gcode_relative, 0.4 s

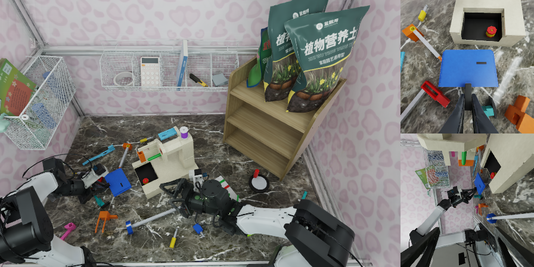R 212 55 168, 35 91 -21, -11 -18 -98, 94. L 296 334 55, 38 -50 -78, -82 -57 -3, 10. Camera -122 -55 879, 64 0 -77, -1 -100 -1

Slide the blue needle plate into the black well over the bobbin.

T2 G91 G1 X1.6 Y-11.6 Z-5.2 A0.1 B-0.5 C-1.9 S0.0
